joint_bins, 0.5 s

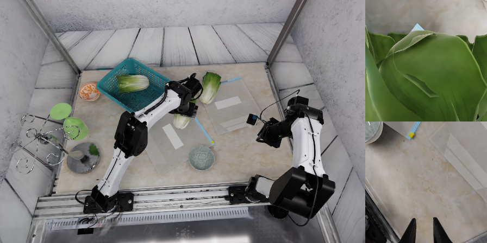R joints -24 72 61 -79 -20 -85, 201 -336 164, 16 29 -94, 87 -49 0, 23. L joints -43 139 125 -66 -5 -23, 388 -33 69, 19 -5 -98, -32 -95 -2, 77. Camera -96 2 912, 46 -3 -89, -6 -100 0

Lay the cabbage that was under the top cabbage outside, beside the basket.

128 128 128 128 128 128 63 128 128 129 128 129 129 132
